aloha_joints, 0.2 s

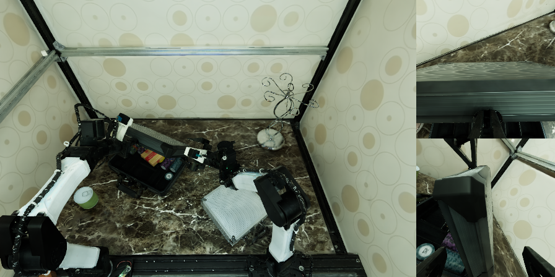R joints 30 106 54 47 -33 -39, 397 22 191, 46 88 -9, 75 -34 56, 89. L joints -4 82 68 -26 22 18, 412 231 235, 70 -40 -59, -50 -87 0, 9. Camera -120 -54 892, 64 -1 -77, -1 -100 1
[-0.067, 1.427, 1.186, -0.452, 0.386, 0.310, 0.10, 0.530, 1.858, 0.935, 0.820, -0.578, -0.672, 0.93]

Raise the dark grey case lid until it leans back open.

[-0.105, 1.510, 1.328, -0.552, 0.328, 0.278, 0.04, 0.544, 1.880, 0.964, 0.816, -0.564, -0.670, 0.95]
